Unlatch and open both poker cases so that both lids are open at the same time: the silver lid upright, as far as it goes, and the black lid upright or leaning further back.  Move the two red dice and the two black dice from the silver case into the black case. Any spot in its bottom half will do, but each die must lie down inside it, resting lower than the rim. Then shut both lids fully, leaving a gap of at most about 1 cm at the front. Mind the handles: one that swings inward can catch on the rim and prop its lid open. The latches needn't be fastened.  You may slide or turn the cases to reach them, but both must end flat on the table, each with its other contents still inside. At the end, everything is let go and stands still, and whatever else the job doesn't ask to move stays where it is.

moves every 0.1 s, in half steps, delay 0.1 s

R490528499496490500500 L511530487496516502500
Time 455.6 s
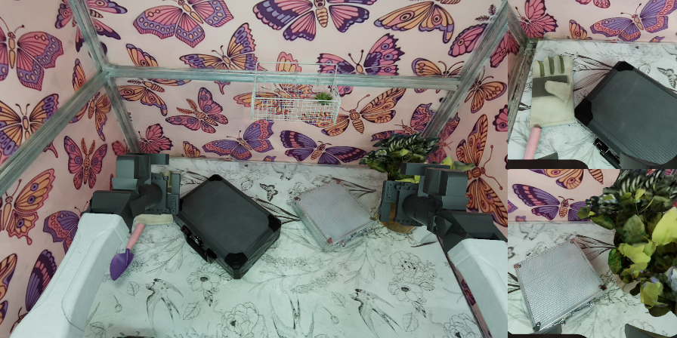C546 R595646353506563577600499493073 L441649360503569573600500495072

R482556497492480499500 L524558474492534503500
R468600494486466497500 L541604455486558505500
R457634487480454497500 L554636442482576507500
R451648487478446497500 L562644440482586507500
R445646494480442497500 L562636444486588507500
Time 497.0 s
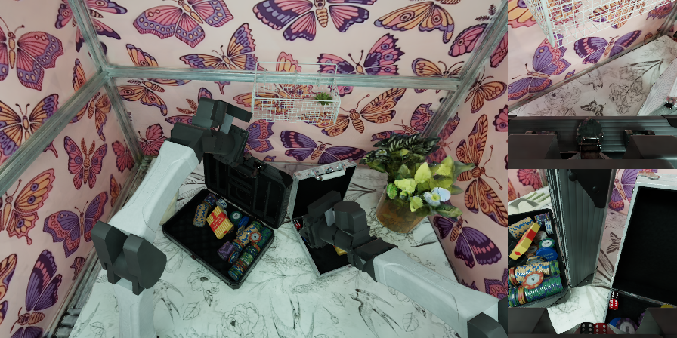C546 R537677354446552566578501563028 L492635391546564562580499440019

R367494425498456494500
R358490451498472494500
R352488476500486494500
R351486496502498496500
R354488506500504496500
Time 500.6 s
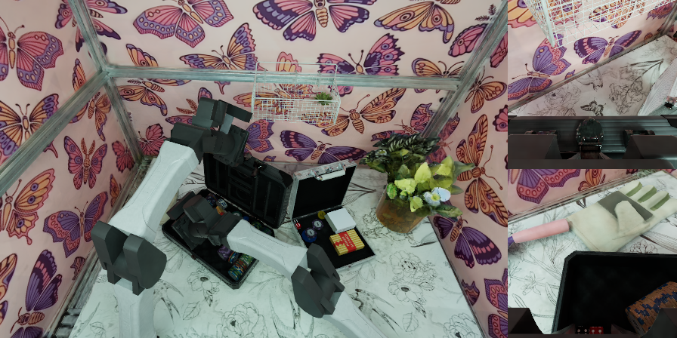C546 R450695362435564541554501584042 L492635391546564562580499440019

R498494498
R498496500
R498496500
R498496498
R498496500
R498496500
R498496500
R498496500
R498496500
R498496500
R498496500
R498496500
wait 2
R508460493
R515424487
R527390480
R536358475
R554338462504500506500
R571342449505502508500
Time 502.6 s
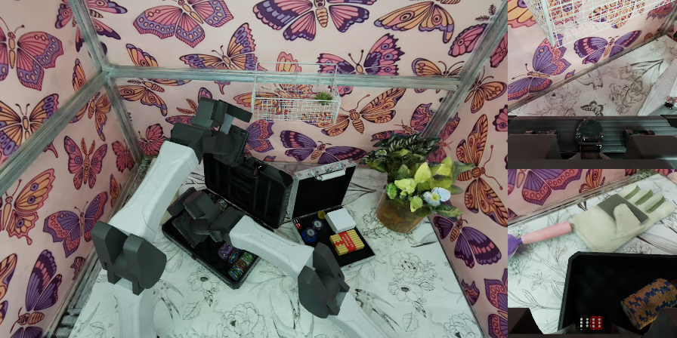C546 R453686360436565540554501584042 L492635391546564562580499440019

R603384427504504506500
R615416420507506510500
R629444423507508510500
R628446435509508513500
R630444461511510517500
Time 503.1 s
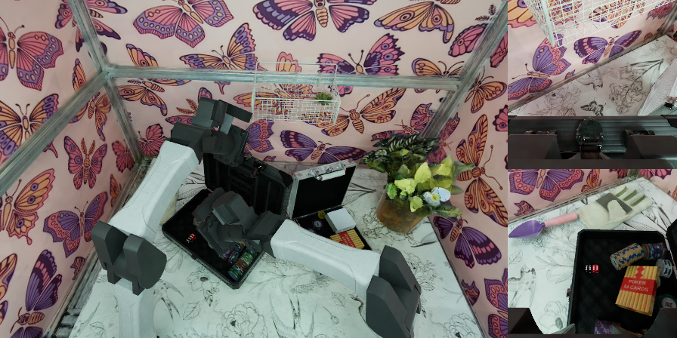C546 R477671343437566541555500584042 L492635391546564562580499440019

R639444481513510519500
R649456510513510519500
R654472522511508517500
R648492528511506515500
R642508530511504513500
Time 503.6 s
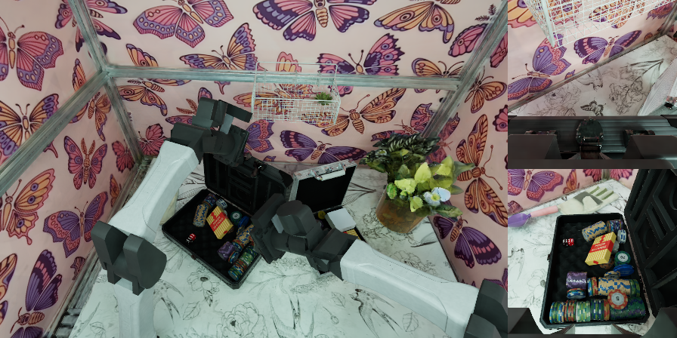C546 R510666340437559550563501578042 L492635391546564562580499440019

R635522543523524518500
R630530557536544526500
R625534572546558531500
R620524592552568535500
R595496598554564532500
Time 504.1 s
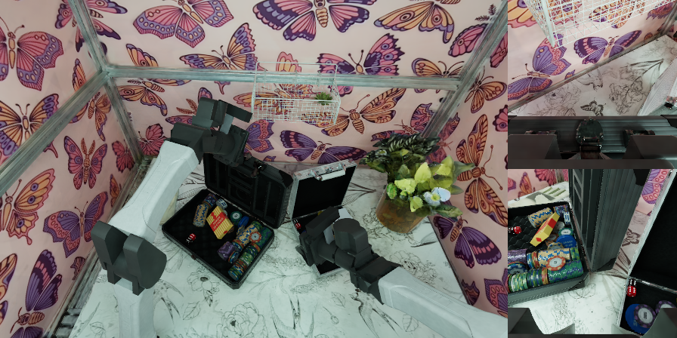C546 R540680348447548570580499560042 L492635391546564562580499440019

R566474592552556531500
R527476578542536525500
R507490570531522520500
R494508555521512515500
R487518543515508509500
